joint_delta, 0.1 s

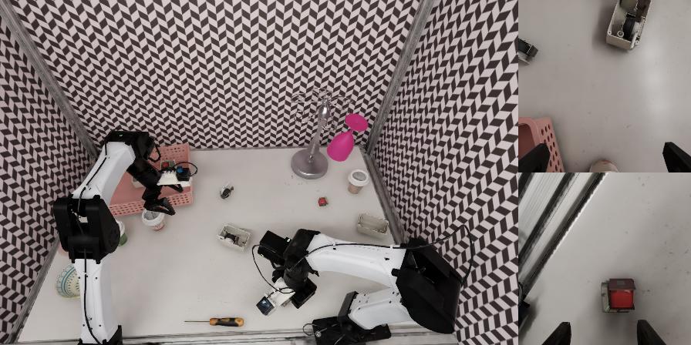R joints 50 73 40 -58 -8 -72, 95 -156 51, -13 7 -99, 84 53 -7, 53. L joints -10 129 125 -92 30 92, 393 149 147, -18 -48 -86, -98 19 10, 87. Camera -147 -36 874, 64 -9 -76, -14 -99 0

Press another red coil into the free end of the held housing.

R503493503537489487499 L522569500490540749501
